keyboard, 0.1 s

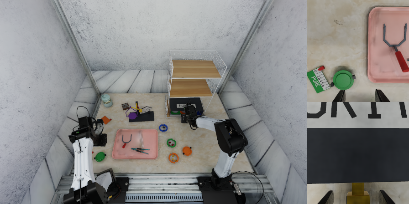R 257 851 576, 3 78 63, 100 -1 -4, 57. L -309 734 330, 1 95 32, 100 -1 1, 36. Camera 890, 0 75 66, 100 0 0

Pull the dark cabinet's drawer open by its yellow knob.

R> x6 L> x1
